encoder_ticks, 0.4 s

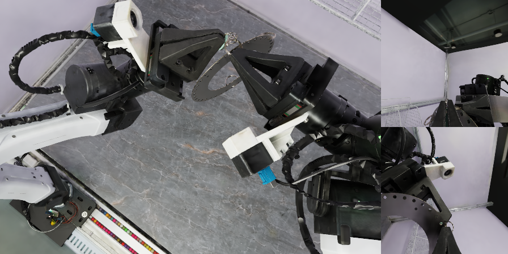R joints 30 102 100 16 -60 -71, 344 57 462, 0 99 12, 11 -12 99, 2. L joints -21 87 53 84 24 -29, 346 101 462, 42 -59 69, -84 -53 5, 2. Camera 169 7 769, 22 16 -96, 58 -81 0
2385,3212,3190,2230,1362,1240,2,1809,3041,2655,3001,2320,1714,2

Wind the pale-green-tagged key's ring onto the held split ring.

2386,3217,3200,2204,1347,1241,0,1802,3042,2635,3043,2300,1702,0
